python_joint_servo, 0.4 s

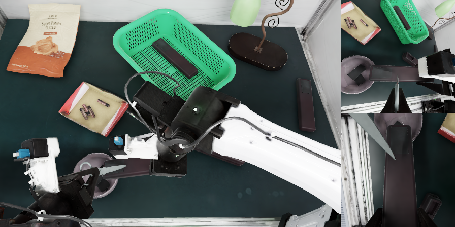R joints 58 95 87 -69 -7 -31, 166 2 172, 0 25 -97, 100 0 0, 47. L joints -91 44 50 -61 -46 -90, 121 130 232, 71 -39 -58, 0 -82 57, 4. Camera -7 6 728, 47 -5 -88, -1 -100 5
right.servo_j([1.008, 1.664, 1.517, -1.200, -0.131, -0.540])
right.gripper.move(0.047)
left.servo_j([-1.590, 0.763, 0.868, -1.073, -0.803, -1.576])
left.gripper.move(0.004)

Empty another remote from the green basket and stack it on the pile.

right.servo_j([1.008, 1.664, 1.517, -1.200, -0.132, -0.540])
right.gripper.move(0.000)
left.servo_j([-1.585, 0.766, 0.868, -1.088, -0.825, -1.577])
left.gripper.move(0.000)
